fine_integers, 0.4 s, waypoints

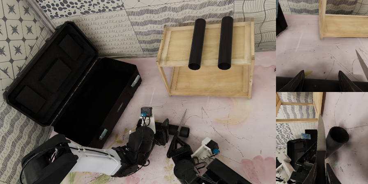R 305 -27 61, 86 45 -24, -21 -12 -97, 18. L 382 52 52, 90 -12 -43, -10 -99 7, 61. Camera 0 -205 866, 50 36 -79, 19 -93 -30
30514,-2680,6129,-16180,9683,-7706,1840,38224,5178,5153,25634,-730,16182,6085

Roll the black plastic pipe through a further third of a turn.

27904,-2713,5445,-16700,9308,-7368,0,36710,5633,2611,26499,-1305,15168,6018
